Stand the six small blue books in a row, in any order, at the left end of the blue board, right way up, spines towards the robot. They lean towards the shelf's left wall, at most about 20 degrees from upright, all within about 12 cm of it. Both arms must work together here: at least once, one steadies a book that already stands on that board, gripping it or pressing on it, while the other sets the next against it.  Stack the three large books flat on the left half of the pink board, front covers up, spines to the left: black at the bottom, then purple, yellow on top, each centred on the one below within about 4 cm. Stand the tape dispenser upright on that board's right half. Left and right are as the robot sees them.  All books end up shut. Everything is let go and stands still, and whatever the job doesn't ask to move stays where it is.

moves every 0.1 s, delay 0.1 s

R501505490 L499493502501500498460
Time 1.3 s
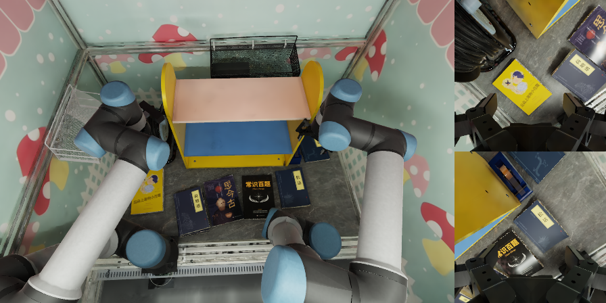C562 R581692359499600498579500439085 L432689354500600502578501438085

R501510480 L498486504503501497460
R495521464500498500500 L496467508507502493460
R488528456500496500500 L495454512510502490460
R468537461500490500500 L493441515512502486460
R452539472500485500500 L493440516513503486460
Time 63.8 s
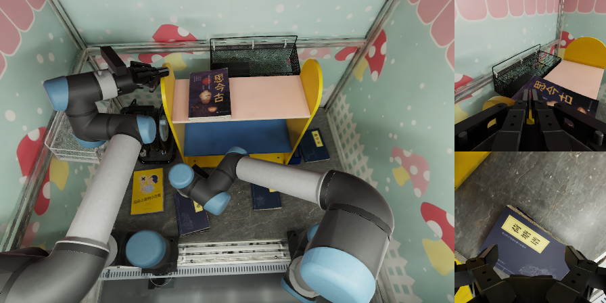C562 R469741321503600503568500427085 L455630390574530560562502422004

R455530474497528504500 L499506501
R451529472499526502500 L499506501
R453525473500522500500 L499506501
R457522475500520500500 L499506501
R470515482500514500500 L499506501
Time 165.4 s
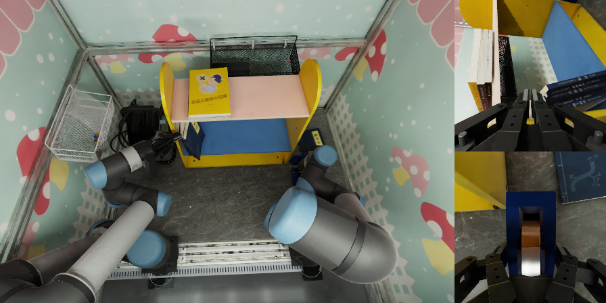C562 R590752361500598522600500497055 L459679362570528566484596477004

R503452480
R501439478
R497437479
R488434484
R482433488501499499490
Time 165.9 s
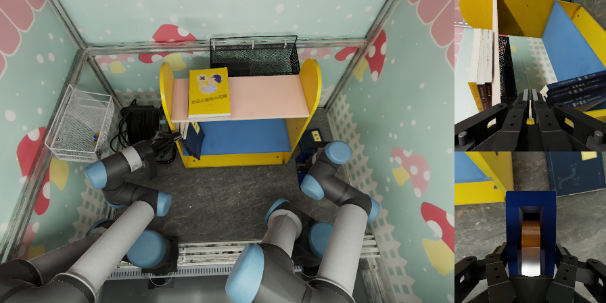C562 R589727352500598522600500497055 L459679362570528566484596477004

R473431494500498500490
R468431496
R464430497500498500490
R464430497
R464430498500497500490
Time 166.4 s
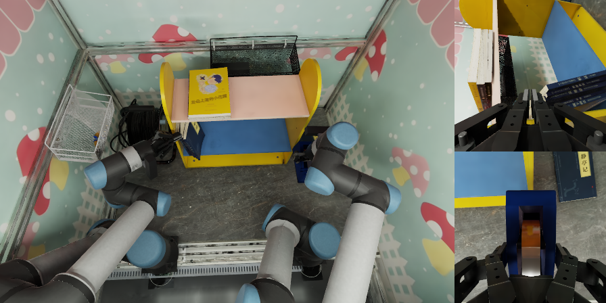C562 R577699349500597522600500500055 L459679362570528566484596477004

R464430498
R464431498500497500490
R465431498
R466435502500498500490
R467439505
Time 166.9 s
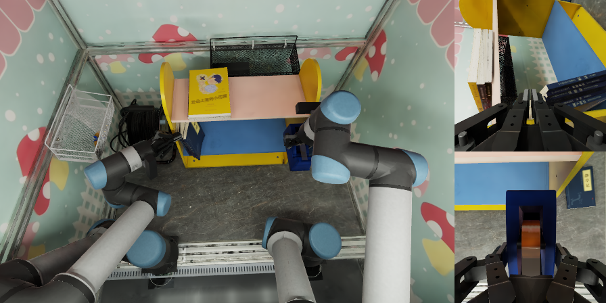C562 R559664347499597523600500504055 L459679362570528566484596477004

R472451515499498500490
R476461523
R483479538
R486489547
R491502558
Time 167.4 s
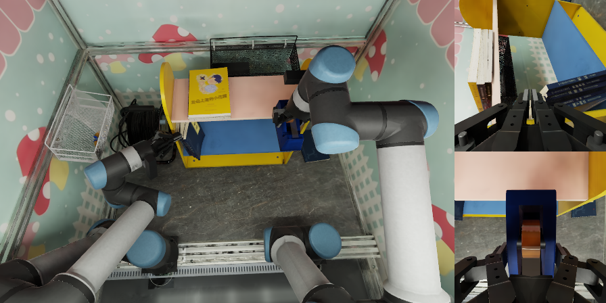C562 R549648359499597523600500505055 L459679362570528566484596477004

R494507563
R496512567
R496512568
R496512562
R496510555
